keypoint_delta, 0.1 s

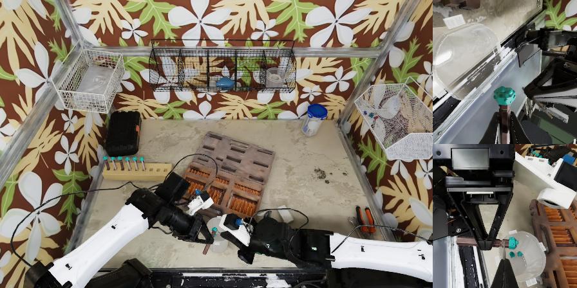R 23 691 219, -81 50 31, 36 0 93, 2. L -24 705 212, 73 62 -28, 58 -79 -23, 10. Camera 885, 0 78 63, 100 0 0

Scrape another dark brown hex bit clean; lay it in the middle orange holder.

R494510502507509502504509494 L502499500498501499511485493
